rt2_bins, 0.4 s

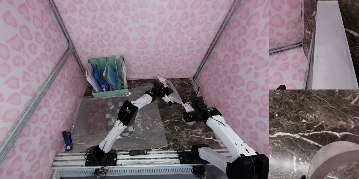R 233 -278 129, 38 8 -92, 20 -98 -1, 14. L 469 -227 94, 32 -84 -44, -9 44 -89, 67. Camera -123 79 873, 64 0 -77, -2 -100 -1

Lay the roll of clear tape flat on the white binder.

0 154 134 126 128 129 127 255 123 143 124 136 132 129 49
